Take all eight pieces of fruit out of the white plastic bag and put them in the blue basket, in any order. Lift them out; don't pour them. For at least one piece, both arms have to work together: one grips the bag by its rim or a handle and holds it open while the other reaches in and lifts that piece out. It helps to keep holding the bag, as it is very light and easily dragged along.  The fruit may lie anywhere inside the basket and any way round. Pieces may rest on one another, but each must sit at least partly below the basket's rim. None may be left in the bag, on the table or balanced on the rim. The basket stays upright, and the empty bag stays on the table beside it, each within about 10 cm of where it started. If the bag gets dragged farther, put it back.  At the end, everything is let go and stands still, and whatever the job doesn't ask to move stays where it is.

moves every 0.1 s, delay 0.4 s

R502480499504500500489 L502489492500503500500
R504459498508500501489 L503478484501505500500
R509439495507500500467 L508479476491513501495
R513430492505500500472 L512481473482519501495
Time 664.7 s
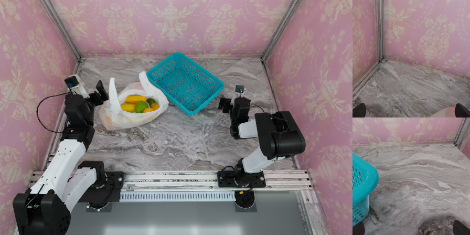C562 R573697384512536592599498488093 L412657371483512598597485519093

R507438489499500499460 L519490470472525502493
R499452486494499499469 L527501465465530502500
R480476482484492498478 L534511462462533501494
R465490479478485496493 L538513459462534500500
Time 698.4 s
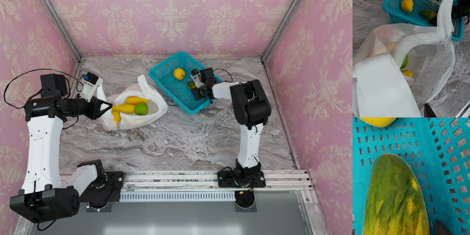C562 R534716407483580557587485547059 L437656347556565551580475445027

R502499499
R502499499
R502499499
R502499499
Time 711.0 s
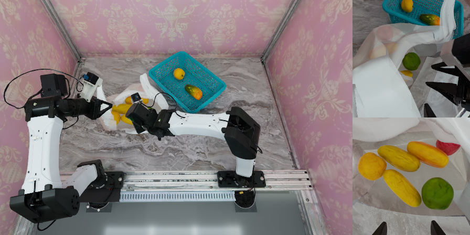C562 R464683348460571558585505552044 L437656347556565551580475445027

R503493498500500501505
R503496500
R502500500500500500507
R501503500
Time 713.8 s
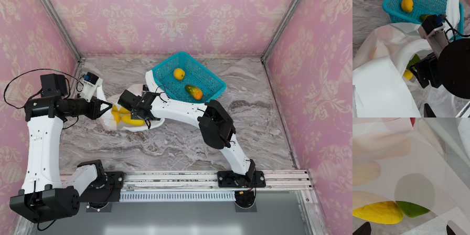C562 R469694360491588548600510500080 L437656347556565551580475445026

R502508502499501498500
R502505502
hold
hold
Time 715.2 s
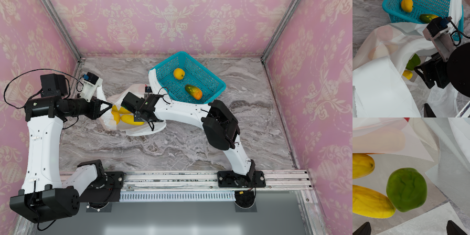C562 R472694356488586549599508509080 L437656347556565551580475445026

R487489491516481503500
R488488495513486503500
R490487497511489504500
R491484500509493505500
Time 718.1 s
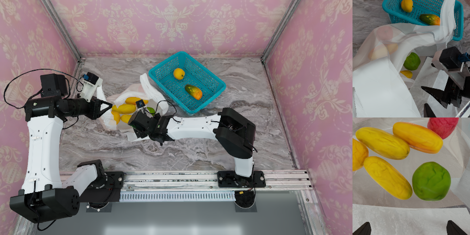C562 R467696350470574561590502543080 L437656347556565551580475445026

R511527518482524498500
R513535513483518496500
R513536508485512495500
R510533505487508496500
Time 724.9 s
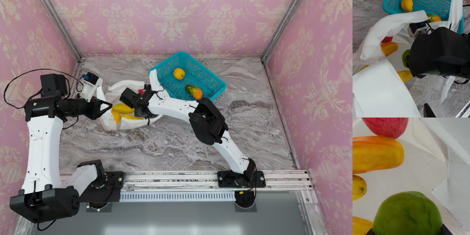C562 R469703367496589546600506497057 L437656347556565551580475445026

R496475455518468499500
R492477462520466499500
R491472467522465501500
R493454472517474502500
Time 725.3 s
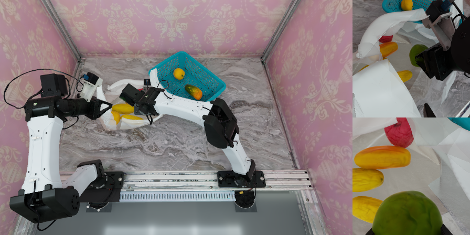C562 R471685358485584553599510512057 L437656347556565551580475445026

R495440475512483503500
R503431482507492504500
R517431487504496502500
R541450500501499499500
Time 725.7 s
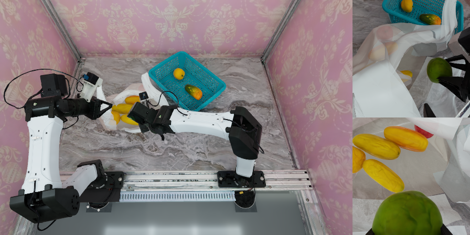C562 R473682345472577557591502542057 L437656347556565551580475445026

R559468510498500496500
R569493522496499493500
R571511531494498492500
R556525538492495493500
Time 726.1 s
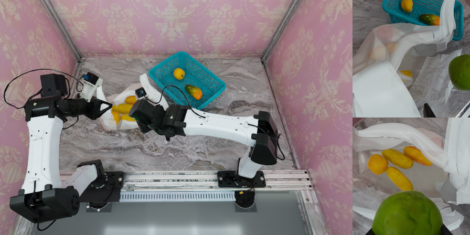C562 R475659339461570560585503552057 L437656347556565551580475445026

R539528543491491496500
R518527554492488501500
R504524563493485505500
R491525571494484508500
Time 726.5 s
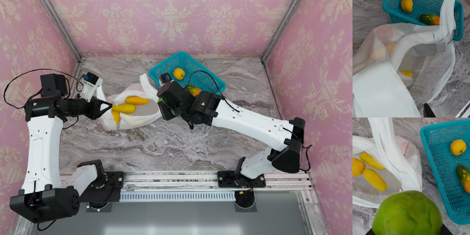C562 R498656350468572562589500546057 L437656347556565551580475445026

R485522576495483509500
R482515579497483512500
R482511580499484513500
R479517572499485513500
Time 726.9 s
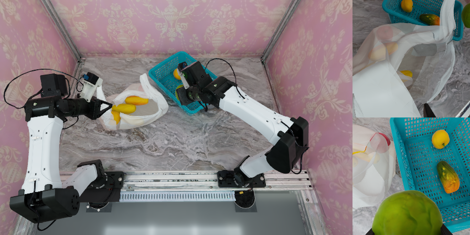C562 R513668372471580552588501547057 L437656347556565551580475445026

R475525563498486511500
R468533548498487510500
R464537539498489509500
R460542530498490509500
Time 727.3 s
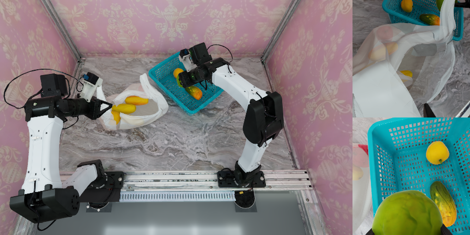C562 R513675399462580546584509553057 L437656347556565551580475445026

R458543529498492509500
R459542525499493508500
R461541520499493508500
R469533513500495507500
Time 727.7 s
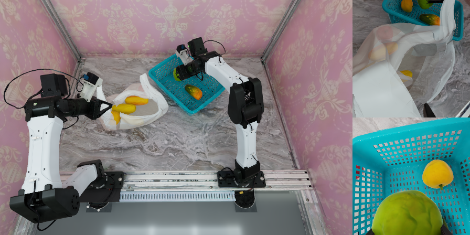C562 R508688413456580541580515558057 L437656347556565551580475445026

R476526510500496507500
R481519507501497507500
R482516506501497507500
R483514504500497506500
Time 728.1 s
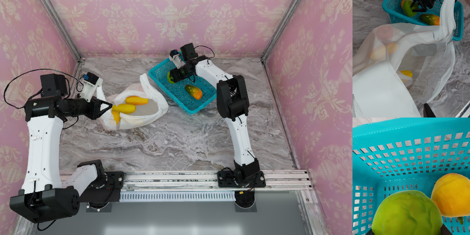C562 R499703420453580537578517561057 L437656347556565551580475445026

R485514501499497506500
R486513499498497505521
R487510499498497505521
R488509498498497505513
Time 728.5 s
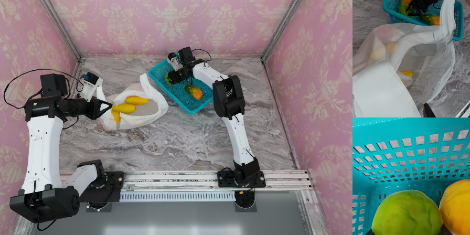C562 R498706422452578539577517561057 L437656347556565551580475445026

R488510498498497505500
R488510498498497505500
R490510497497498504500
R493506498498499502500
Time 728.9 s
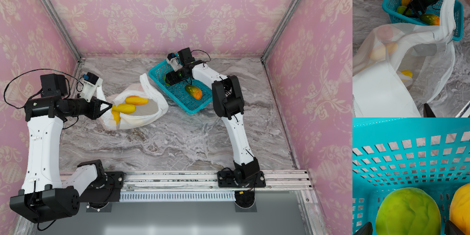C562 R497707422451578539577517562077 L437656347556565551580475445026

R496500499
R498495501
R499495502
R500496502
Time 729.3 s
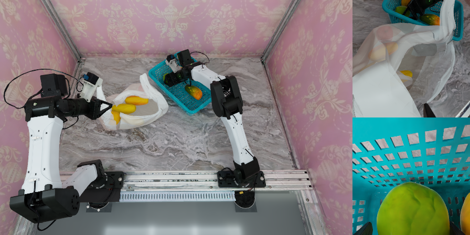C562 R495710421449577537575520563077 L437656347556565551580475445026

R501496501
R501499500
hold
hold
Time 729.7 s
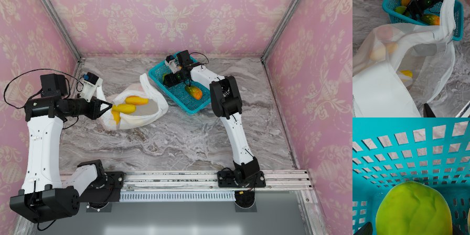C562 R494710421448577536575521563077 L437656347556565551580475445026

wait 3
R502479500502500501500
R502457501505500502500
R508440497506500502500
R513424493506500502500
R524419483506501501500
R535426472504502499500
R540440461501502496500
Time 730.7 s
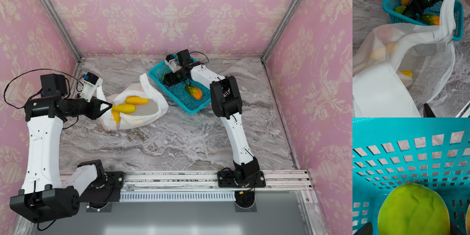C562 R494706421447576537575521563077 L437656347556565551580475445026

R542450458500503495500
R532460450500504494495
R523467441501505493495
R511474431501506493490
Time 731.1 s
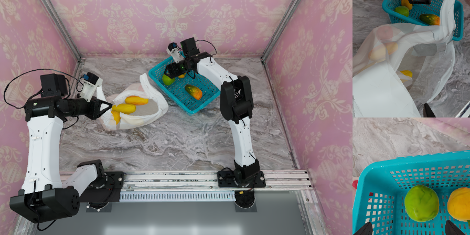C562 R500681414445572543575518564077 L437656347556565551580475445026

R500477425502506493490
R494479422503507494490
R496482424503509494490
R496489430502511492490
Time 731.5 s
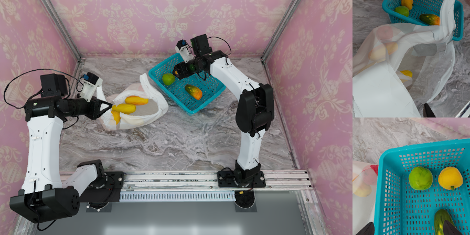C562 R507669398451574546578513562069 L437656347556565551580475445026

R495496435501512491490
R489500446501513491490
R486502455501513491490
R475503473501512493490
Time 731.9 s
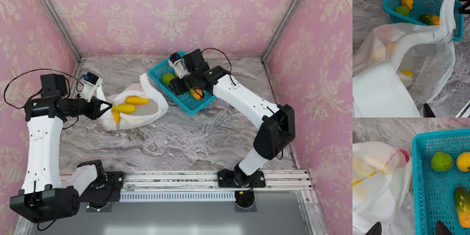C562 R500661370453574549578508563054 L437656347556565551580475445026

R463501488501511495490
R452508501501510497490
R449516505501509497490
R459526506501508497490
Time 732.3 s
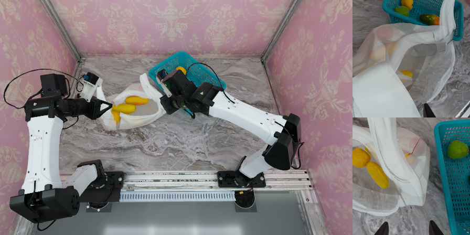C562 R490660351459576551580502561039 L437656347556565551580475445026

R467531507502507497494
R481537503503506499500
R487538499505505502500
R496541494507504504512
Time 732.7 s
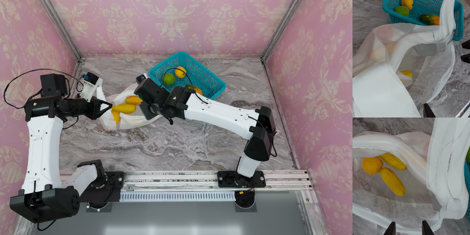C562 R471664349463577552582501557024 L437656347556565551580475445026

R500545492507504504512
R499542498507504505540
R495535506507504507540
R484531519503499508537
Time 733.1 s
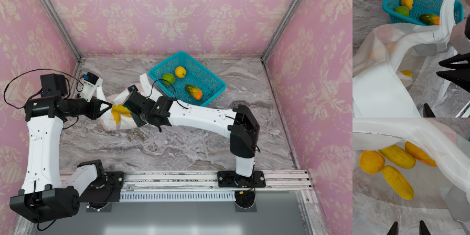C562 R467679347466578553583498556027 L437656347556565551580475445026

R476535527499494507516
R467530530494489505508
R464522531491486504500
R459507524491485505500
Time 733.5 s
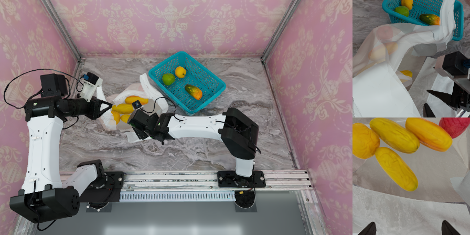C562 R466694344464576555583499556079 L437656347556565551580475445026

R461500516492484504500
R475503507494487501500
R487509501494490498500
R499513499495494496500
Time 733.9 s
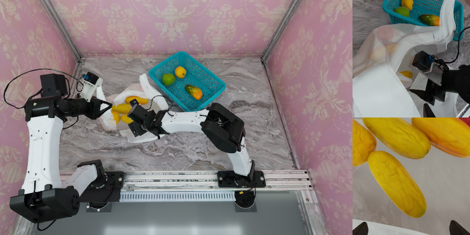C562 R457703355457578545578507562086 L437656348556565551580475445025

R502512500497496496500
R503509501498498496500
R504508502499499497500
R504508504499499497500
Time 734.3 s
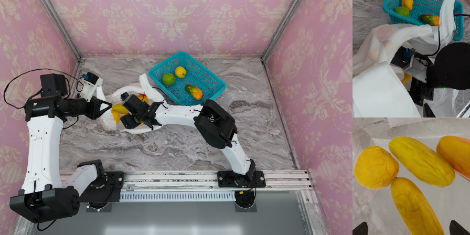C562 R449701356449578536571514569086 L437656348556565551580475445025

R504508504500499497500
R504507503500500497500
R503505502
hold
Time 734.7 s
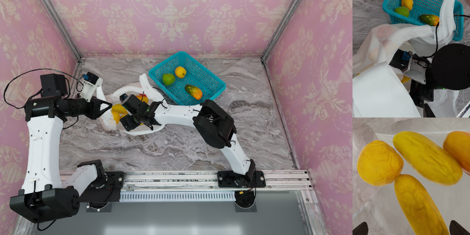C562 R449702355449579535570514570086 L437656348556565551580475445025

hold
hold
hold
hold
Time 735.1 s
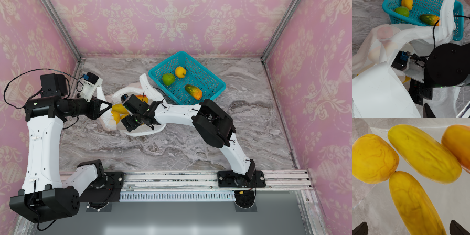C562 R450704356451580534570513571086 L437656348556565551580475445025

hold
R498503503
R496506504500499500500
R492515508500498500500
R489523511500497500500
R487525512500496501500
R486522511500495502500
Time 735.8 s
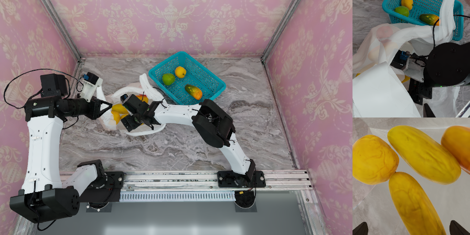C562 R449704357451580534570512571086 L437656347556565551580475445025

R488515505500495502500
R490512501499495501500
R493507497499496501495
R494505494499496501495
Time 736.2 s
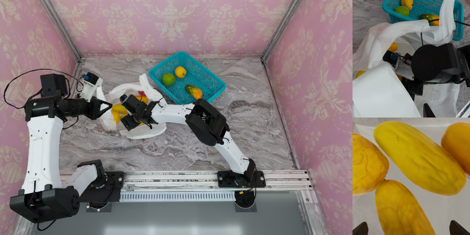C562 R447711362452580535569511571086 L437656347556565551580475445025

R497505494499497501490
R497505494499498501490
R497504494499498501490
R497504494499498501490
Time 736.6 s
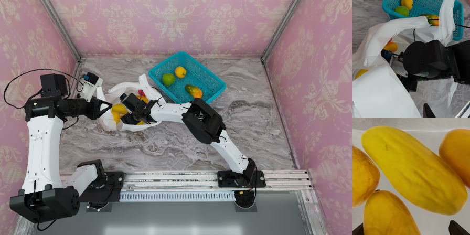C562 R446713364451580534568511572082 L437656347556565551580475445025

R498504495499498501490
R499504495499498500490
R500504496499499500490
R500502498499500500490
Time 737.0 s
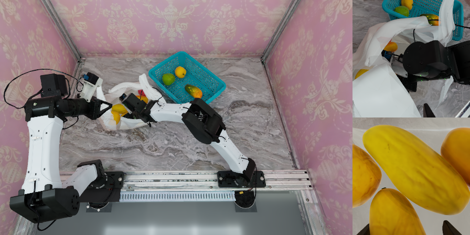C562 R446713364450580534568511573069 L437656347556565551580475445025

R500501499500500500490
R501501500500500499490
R501501500500500499490
R501501499500500499490
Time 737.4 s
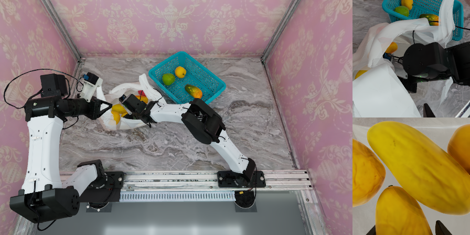C562 R445714363449580532566512574052 L437656347556565551580475445025

R501501499500500499490
R501500500499500500490
R501500499499500500490
R501500500499500500490
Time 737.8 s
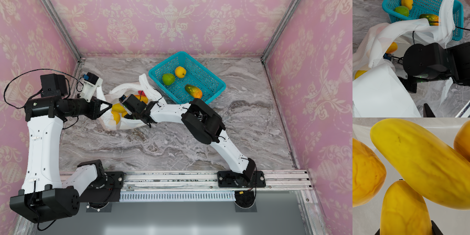C562 R445714363449580532566512574039 L437656347556565551580475445025

R501500500500501499495
R501500500500501499495
R501500500500501500495
R500500500500500500505
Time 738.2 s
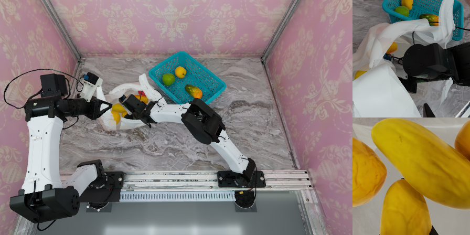C562 R445714363449580532566512574034 L437656347556565551580475445025

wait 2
R500484500501500502500
R499468501502500504500
R501453499503500505500
R503438497503500505500
R511428491505503505500
R518426485507507505500
R530434477509512504500
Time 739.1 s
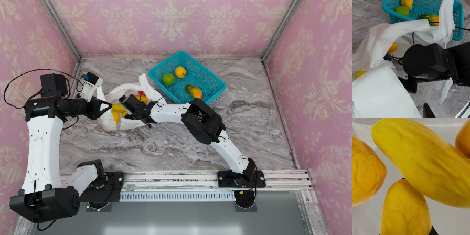C562 R446714362450580532566512574034 L437656347556565551580475445025

R539444473510516502500
R544450474511519501500
R544449477512521502500 L500500500500500500484
R541441480511520503500 L500500500500500500486
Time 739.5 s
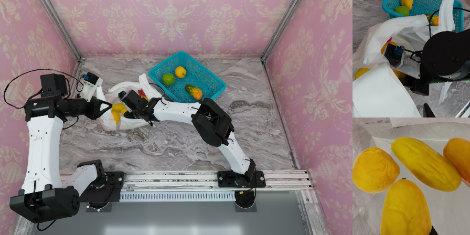C562 R450697356449578536568511573034 L437656347556565551580475445025

R540437483510519503500 L500500500500500500491
R536429488508515503500 L500500500500500500491
R535426491505511501500 L500500500500500500491
R539428498504508501500
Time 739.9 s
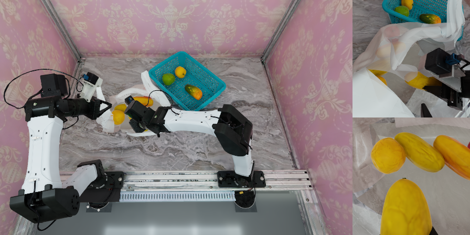C562 R462687344457576549577503564034 L437656347556565551580474446020

R546431504503506502500
R564453515501505500500
R575469524500504499500
R577491537499503497500
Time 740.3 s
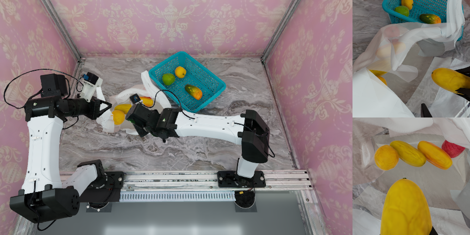C562 R469672339461574555582501557034 L437656347556565551580474446020

R572507539497500494500
R556513544496495497500
R546513548495491500500
R535512555495488504500
